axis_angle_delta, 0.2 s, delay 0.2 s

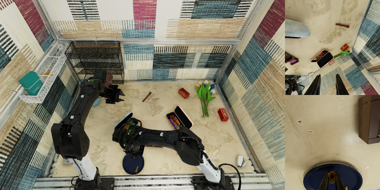R 154 98 30, 0 -1 -100, -28 -96 1, 12. L 403 166 227, 30 -58 -76, 87 -16 47, 25. Camera -108 54 875, 63 0 -77, -1 -100 -1

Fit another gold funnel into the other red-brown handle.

right position: 1.0 -4.3 4.4; rotation: 0.61 -0.17 -0.77 6.0; gripper: 0.0
left position: 2.6 -1.7 -2.3; rotation: 0.52 -0.60 -0.60 16.1; gripper: 2.6
